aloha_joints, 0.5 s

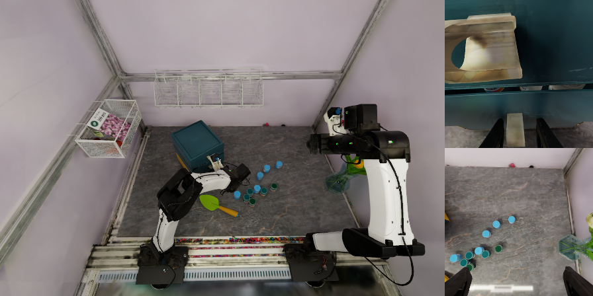R joints 2 78 115 -87 2 0, 287 -301 390, 64 0 -77, 0 -100 0, 89. L joints -49 115 74 -35 -65 -72, 370 107 102, 75 51 -43, 54 -84 -5, 34. Camera -126 70 891, 62 -2 -78, -2 -100 1
[-0.857, 1.998, 1.287, -0.613, -1.134, -1.255, 0.38, 0.032, 1.366, 2.002, -1.512, 0.036, -0.008, 1.00]

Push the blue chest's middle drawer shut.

[-0.843, 1.958, 1.286, -0.588, -1.180, -1.237, 0.38, 0.032, 1.366, 2.002, -1.512, 0.036, -0.008, 1.00]
